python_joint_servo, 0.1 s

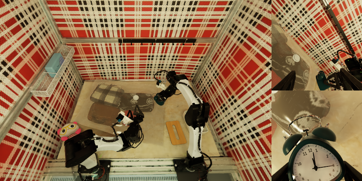R joints 11 125 122 -79 -16 -28, 438 -175 147, 7 29 -95, 63 -75 -18, 86. L joints -67 88 35 61 -71 -47, 279 57 240, 100 5 3, 0 -57 82, 76. Camera -107 53 912, 63 -2 -78, -1 -100 1
right.servo_j([0.185, 2.180, 2.130, -1.375, -0.272, -0.481])
right.gripper.move(0.086)
left.servo_j([-1.168, 1.536, 0.615, 1.068, -1.238, -0.824])
left.gripper.move(0.076)

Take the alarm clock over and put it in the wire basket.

right.servo_j([0.243, 2.069, 2.107, -1.333, -0.348, -0.294])
right.gripper.move(0.075)
left.servo_j([-1.144, 1.540, 0.646, 1.043, -1.214, -0.852])
left.gripper.move(0.077)
